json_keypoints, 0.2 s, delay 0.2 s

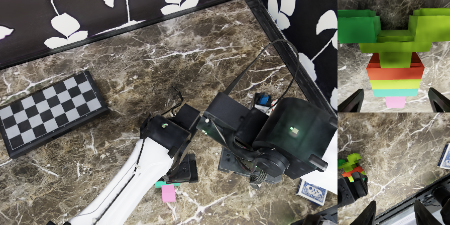R 203 -201 205, 11 -11 -99, -58 -81 2, 53. L 252 -60 46, -12 3 -99, -27 -96 1, 92. Camera 132 -15 763, 36 -14 -92, -35 -94 0
{"right": {"points": [189.3, -187.9, 323.9, 224.4, -171.3, 204.5, 181.7, -230.9, 206.2]}, "left": {"points": [265.9, -63.1, 165.5, 236.7, -113.9, 46.7, 267.3, -6.1, 46.0]}}

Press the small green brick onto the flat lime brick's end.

{"right": {"points": [189.2, -188.0, 323.9, 224.6, -171.0, 204.6, 181.5, -231.2, 206.2]}, "left": {"points": [261.3, -57.0, 211.0, 239.2, -117.6, 95.1, 270.1, -9.4, 87.6]}}
